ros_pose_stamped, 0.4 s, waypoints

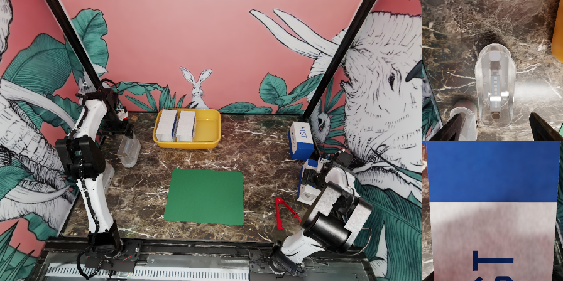R 308 -484 74, 35 -10 -93, -30 -95 -1, 79. L 441 386 144, 8 1 -100, 5 -100 -1, 79. Camera -106 -73 878, 60 5 -80, 8 -100 0
right_pose: {position: {x: 0.3079, y: -0.4836, z: 0.0741}, orientation: {x: 0.971, y: -0.152, z: 0.182, w: 0.024}}
right_gripper: {position: 0.0789}
left_pose: {position: {x: 0.4406, y: 0.3857, z: 0.1444}, orientation: {x: -0.999, y: -0.025, z: -0.041, w: 0.005}}
left_gripper: {position: 0.0793}

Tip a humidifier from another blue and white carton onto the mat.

right_pose: {position: {x: 0.2963, y: -0.4645, z: 0.1441}, orientation: {x: 0.971, y: -0.151, z: 0.185, w: 0.025}}
right_gripper: {position: 0.0749}
left_pose: {position: {x: 0.4407, y: 0.3857, z: 0.1444}, orientation: {x: -0.999, y: -0.025, z: -0.045, w: 0.004}}
left_gripper: {position: 0.0801}
